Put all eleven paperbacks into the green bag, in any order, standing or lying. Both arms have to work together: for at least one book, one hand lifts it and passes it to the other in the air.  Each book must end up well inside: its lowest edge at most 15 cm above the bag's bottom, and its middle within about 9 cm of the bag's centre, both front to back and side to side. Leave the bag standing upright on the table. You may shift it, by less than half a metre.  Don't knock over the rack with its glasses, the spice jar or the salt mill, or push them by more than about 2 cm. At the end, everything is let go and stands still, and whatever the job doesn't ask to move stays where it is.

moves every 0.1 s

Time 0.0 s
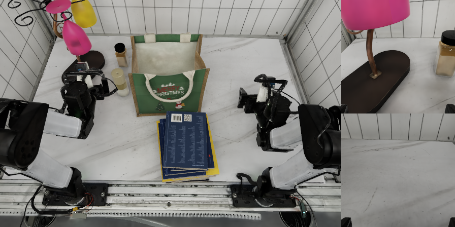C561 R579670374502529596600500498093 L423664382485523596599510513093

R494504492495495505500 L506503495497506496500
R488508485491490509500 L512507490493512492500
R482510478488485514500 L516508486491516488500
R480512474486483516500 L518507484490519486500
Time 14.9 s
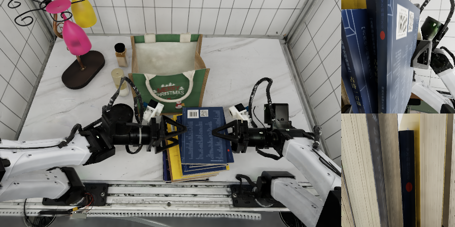C561 R531659319403521508521598494056 L507651315597524508524403500084

R498490498501497504477 L501502499
R498490498501498504477 L501503499
R498491498501498504477 L501502500
R498485497501497506490 L487508496498500506500
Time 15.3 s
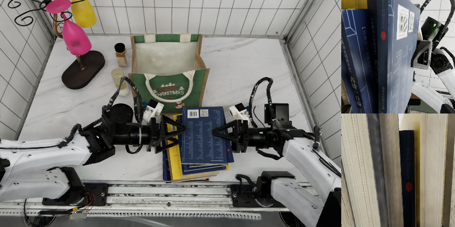C561 R531659319403521508521598494055 L507651315597523508523403500084

R498480495501496509490 L474513491496501510500
R497474494501495511490 L464517486494502513500
R497468493502494513490 L458511486496503512500
R497463491504493515490 L456508485496503511500
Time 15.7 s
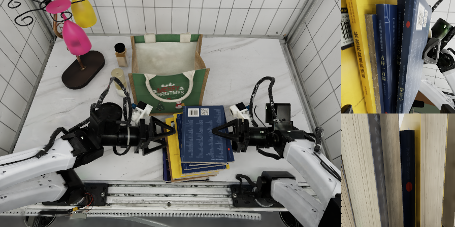C561 R531657320403520510520598493055 L496652313595531509531405504084

R497465490504492516490 L464508485497504509500
R497465489503491516490 L464505483497505507500
R498466487501490516490 L463503482497506507500
R497468485500489515490 L468500485498505505500
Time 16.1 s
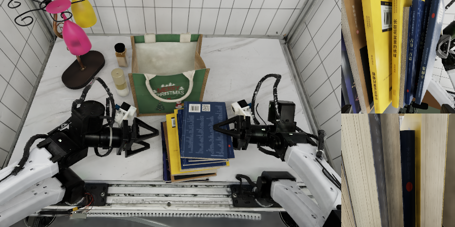C561 R531654321403519512518598491055 L484652312592537510537407506084

R494460481502491510490 L468490485501505502500
R490452478503493505490 L468483486503505500500
R491454480504494504490 L475483489503504500500
R490450487506498501490 L479481490503504499500
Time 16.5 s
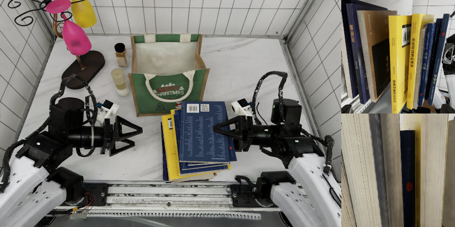C561 R529646316402516509516599493055 L475649312592538514537407505084

R492451497507505498490 L482481492503504498500
R493453503510509496490 L482479497504502497500
R494447510513514499490 L485477499505501495500
R497445518515519502490 L489477499504501494500
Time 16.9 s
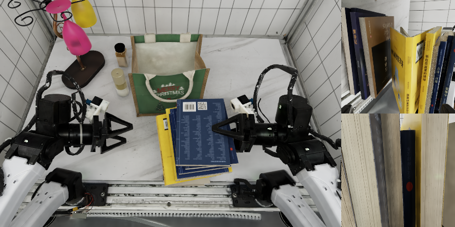C561 R526635312402517507517599495055 L469645313591537517537407503084

R498448523516522503490 L491478501504501494500
R500438527519525507490 L493477503504500494500
R502427529522528511490 L494476504504500494500
R505431529523525511490 L497480501503501495500
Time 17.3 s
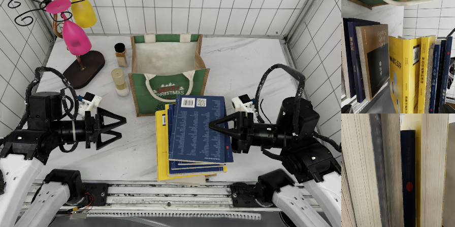C561 R523630311403519516517598490055 L465641316592532523532405503084

R507431529525524512490 L498482500503502495500
R508421529527526516490 L497481501503501494500
R509425527528524515490 L497483500503501495500
R509426523528521515490 L499484499503502496500
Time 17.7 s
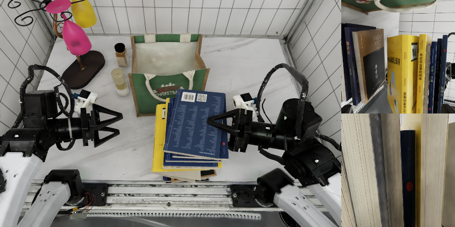C561 R522628313405520523517598487055 L464639318592529525529404504084

R512427522529519515490 L502487496503503497500
R512428522530518514490 L502489496502503498500
R512428520530517514490 L502490497502503498500
R511427518530515514490 L502489497502502498500
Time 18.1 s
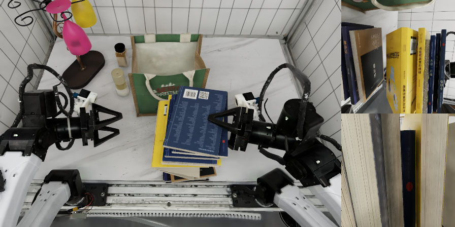C561 R523627315406519528516598487055 L464637317593528524528404503084

R510430517530514514490 L501491497502502498500
R509424517529518517490 L497489502502500497500
R507434517525517516490 L497491503501499497500
R506433517521519518490 L493488507501497496500
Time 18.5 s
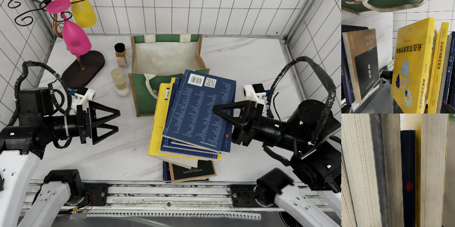C561 R523616315407510535509600498055 L463634318594525525526403501084

R507429519519522521490 L491486508501496495500
R508425522517525524490 L489482512501495494500
R511430523516523523490 L493487508501497495500
R516426525515525526490 L493487507500497495500
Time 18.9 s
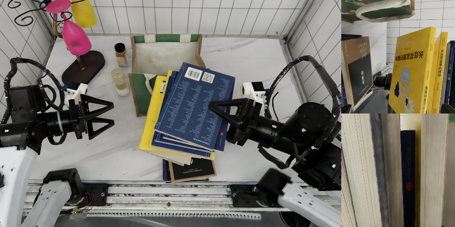C561 R520610315409506541506600499055 L460630321593520530521402501084

R519431524516523524490 L496491504500498496500
R517426525515525526490 L492487508500497495500
R517429519515521525490 L495490506500498496500
R516423519514522529490 L492486510500497496500
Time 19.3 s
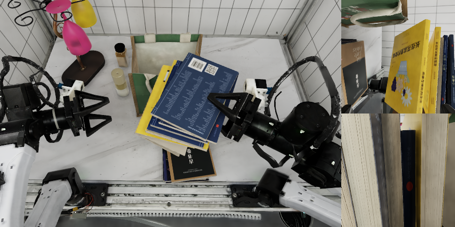C561 R519608319414505551505600498055 L459627323593516532517401501084

R519426517515520528490 L495490506500498497500
R521427516515518528490 L496492505
R523430514515516527490 L499497502
R520427516513519529490 L495492506500498497500
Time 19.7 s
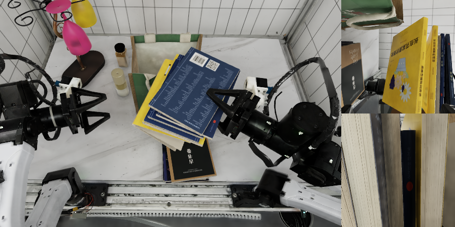C561 R518606321418504557503600499055 L458625324593514534515401501084

R519428514513517528490 L495492506500497497500
R518430512514515528490 L496494505500498498500
R520427515512519530490 L494489507501497497500
R521428514512518530490 L495491506500498497500
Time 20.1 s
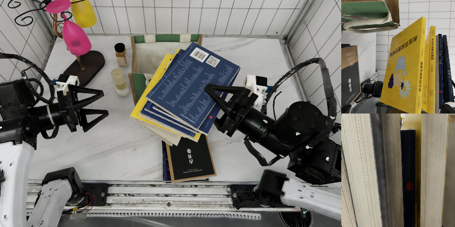C561 R517605323421502561502600499055 L456623326593512536512401501084

R521431512512516529490 L496492505
R519433517509520529490 L495488507501498497500
R514435522506524529490 L491483511501496496500
R503443527503528526490 L489478515502494495500
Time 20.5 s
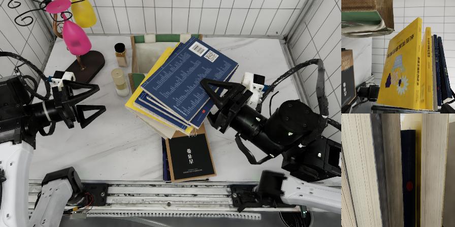C561 R515603325425501567501600499055 L455620327592509538509400502084

R499452530501530524490 L489476516502494495500
R498459532501533521490 L492477516502494496500
R499464534501535519490 L494479517500494496500
R499464534502536517490 L497480520499495496500
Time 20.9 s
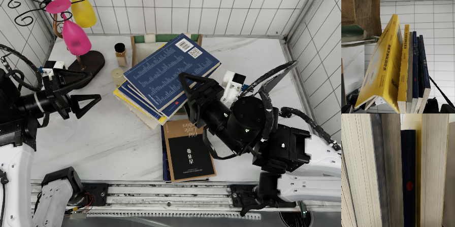C561 R503606332440509579508600495055 L453612331591504542505400498084

R500464533502536517490 L498482524498495496500
R501463532504537517490 L500481527498495497505
R502465530504537516490 L502477528499494498505
R510467522505531517490 L501479521501494500500
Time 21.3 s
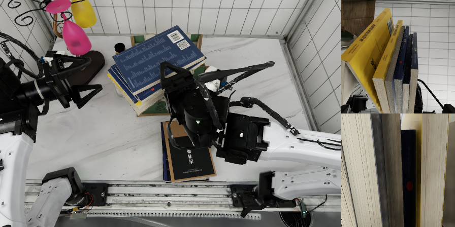C561 R494605339459511590512599493055 L454607337591503542502400502088

R513470520505530516490 L501479519502494500500
R514473518505529514490 L501483518501495500500
R511475519505529513490 L502483518500495499500
R514478514505524512490 L501488515500495499500
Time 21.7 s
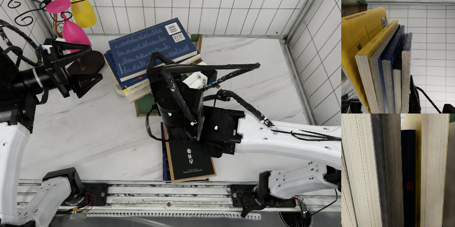C561 R490603344472509595510599493055 L455601341591502542502400501088

R517482512504523511490 L500490513500495499505
R519483511504522510490 L500491512500496499505
R518483511504523510490 L501488511502497500500
R517486510504522509490 L501488511502497500500
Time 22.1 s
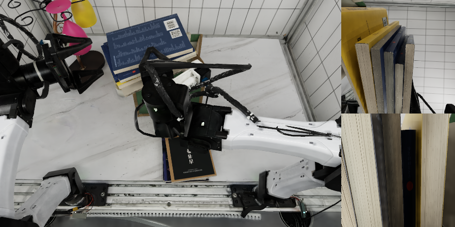C561 R488601346478508597508599494055 L455600343591502542502400503092

R517489510503521508490 L501489510502496500500
R517489510503521507490 L501490510501496500500
R517489509503520507490 L501490510501496500500
R520491507503519506490 L500493509500496500500
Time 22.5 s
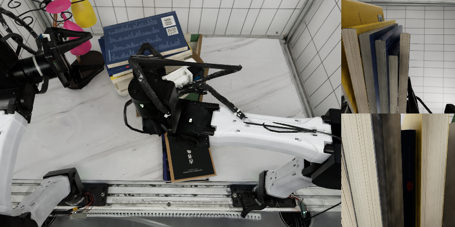C561 R485599348484507598506600494055 L456596345591502541502400501092

R523494505503517505490 L499497508500496500500
R525495504502516505490 L499499507500496499500
R524495504502516505490 L499500507500496500500
R523495503502515505490 L499500507500496500500
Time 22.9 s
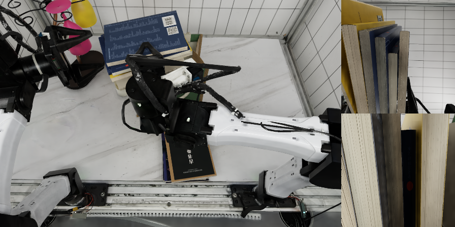C561 R485599348486506599506600494055 L456596345591502541502400501092

R523495504503515504490 L499500506500496500500
R522495503502514504490 L499499505500497500500
R519496503502512504490 L499499504
R516499502501510502490 L499499502
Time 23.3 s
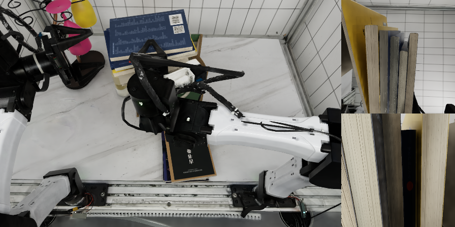C561 R488598349492504600502600496055 L456596346590502544502400501092

R512501501501508501490
R507502500500505499490
R503504500
R499506500499500497490
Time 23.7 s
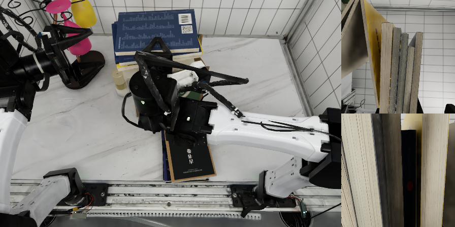C561 R492596349500503600498600497055 L456596347590502544502400501092

R497506500499498496490
R496506500499498497490
R496506500499498497490
R497504493500490498490 L498507493
R497501485500482499490 L496513486
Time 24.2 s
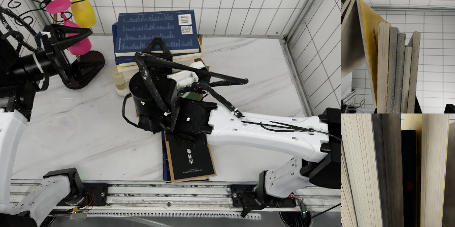C561 R491598349498503600500600497055 L456596346590502544502400501092

R502497477500476500490 L494521479499499500500
R509483472501474505490 L492526475
R515472467502474509490 L492529475497499500500
R518469467503475512490 L492532476496500500500
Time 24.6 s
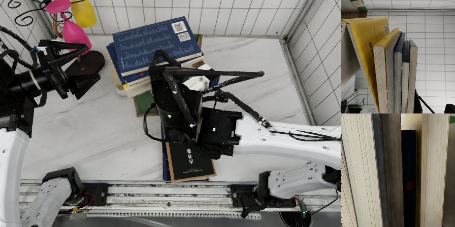C561 R493599342474506597503600495055 L453601339588502547502400500092

R518471467503476511490 L493535477496500500500
R515475468503476510490 L494537478496501501500
R512478467503475509490 L498536478496502501500
R510478466503473509490 L500535479496504502500
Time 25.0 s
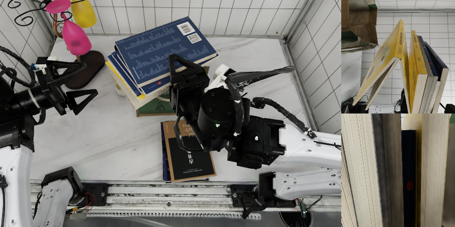C561 R499596335458504591499600495055 L451608333587504549504400500092

R510477465503472509490 L503535481496505503500
R510476465503472510490 L505535482496506503500
R510476465503472510490 L509528482497507504500
R510476465503472510490 L510523483498508505500
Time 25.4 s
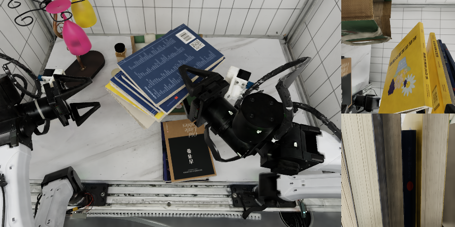C561 R504595325435505576500600494055 L452617329588510546509401504092

R510477466503472510490 L513521485498509506500
R511478468504473510490 L514520487498510506500
R511479470504474510490 L514522488498510507500
R511479472505475510490 L512521489498509507500
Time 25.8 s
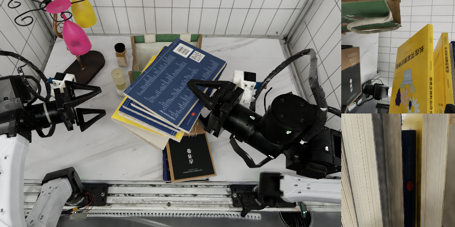C561 R508598318420509559505600492055 L456622326592516536516401504092

R509479473506476509490 L512520490498508507500
R508478473507476509490 L512520490498508507500
R507479474508477508490 L512520490498508506500
R506480475509477508490 L511522492497508506500
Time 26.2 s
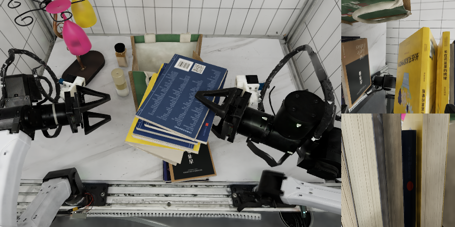C561 R512603315413516547512599489055 L459626323593522529522403502092

R505483476508478507490 L512524493496507506500
R505485476508478506490 L513526494495506506500
R504487476508478505490 L514526495495504505500
R504489475508477505490 L514524497495503505500
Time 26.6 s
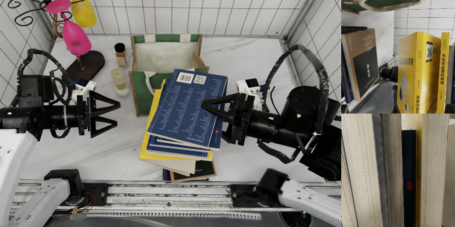C561 R516609313409523535519597486055 L463631321594529520529404502092

R503491475508476505490 L516523499496501504500
R503494475507475505490 L517522499497500504500
R503497476507475505490 L519523499498499503500
R504500477507474506490 L519522500498497502500
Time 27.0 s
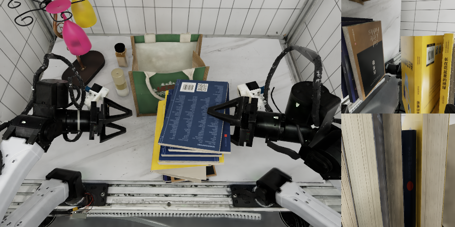C561 R521615312407527524524596483055 L470638319593533514533406502092

R504506482507475508490 L520523501499497502495
R505512485506475509490 L521522501499496502495
R504516490506477510490 L520521502500496502494
R503514492506478511490 L517519502500496501500
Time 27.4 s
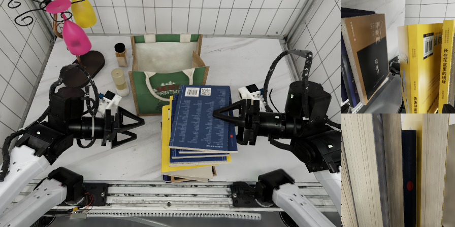C561 R526624315405526518523596483055 L477644316593536512536407502086

R501510491506478511490 L513517503500496501500
R498500486507479511490 L507512504500496501500
R496495484506480512490 L506512501499498501500
R496494482504481513490 L506514498
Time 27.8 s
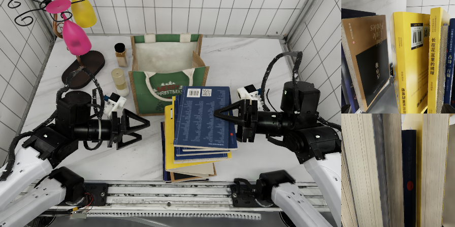C561 R527630318405525517523596486055 L480645316592536514536407501085

R497495483501481513490 L506518495497501502500
R497496484500482512490 L505518494497501502500
R497495484499483511490 L504515496497501502500
R496494481499483512490 L504515495498501502500
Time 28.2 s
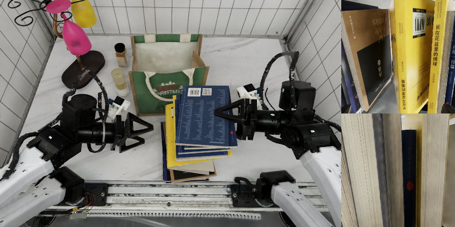C561 R528633321404525517523597488055 L482648314592537511537407502085

R496494480498483513490 L503515495498501502500
R496494479497483513490 L503516495497501502500
R496492479496483513490 L502515496497501502500
R495490478497483513490 L501513497
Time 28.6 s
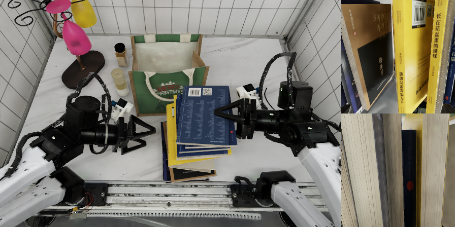C561 R529635323404525516523597488055 L483649313592538509538407502085

R495488476496484513490 L499511498
R494486474496483513490 L499510498
R494486473496483513490 L499510498
R494486474496483513490 L499510498
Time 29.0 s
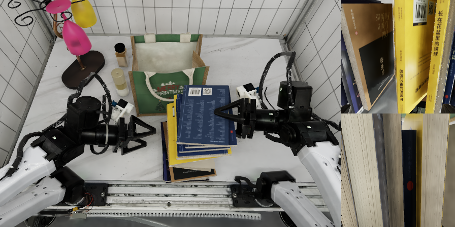C561 R529635323404525516523597490055 L483650312592538509538408503085

R494486473494484514490 L499508498
R494486474494484513490 L499505499
R494486475495485513490
R495484477496486512490
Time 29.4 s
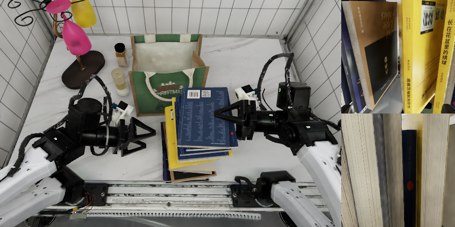C561 R529635321403523513521597488055 L483652312592539509539408504085

R496485480497488511490
R496486482498489509490
R497489485499491508490
R498491488499492506490
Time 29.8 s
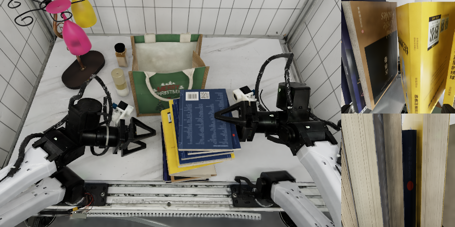C561 R528633319402517507516598488055 L483652312592539509539408504085

R498492490499494505490
R499494492500495504490
R499494494499496503490
R499495494500496503490
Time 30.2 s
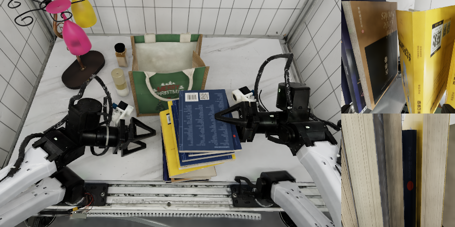C561 R528633318401516505515598488055 L483652312592539509539408504085

R499495494500497503490
R499501498505498502490 L502499501
R500508503510499501490 L504498502501499500500
R500516504511500500490 L505498503
R500521505511501499490 L506498503
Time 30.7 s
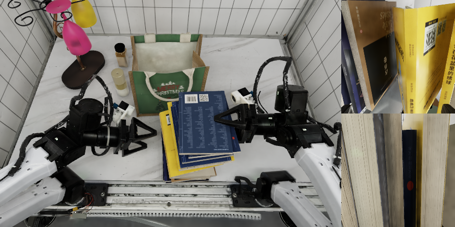C561 R527636318401515505515599492055 L484652312592539509539408503085

R500525505509502499490 L506498504
R501526505508502499490 L506498503
R501527506507502499490 L506497503
R501527506506502499490 L506497503
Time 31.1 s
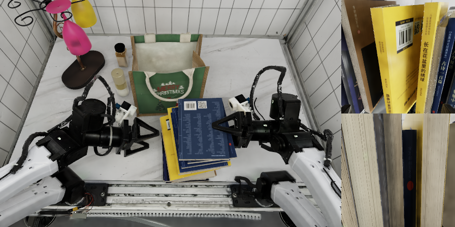C561 R527644317401515505514599495055 L486652312591539509539408503085

R501529506505502499490 L506496504
R501530506504503498490 L506496504
R501528506503503497490 L507494506501498499500
R501525506502503497490 L508492508502497498500
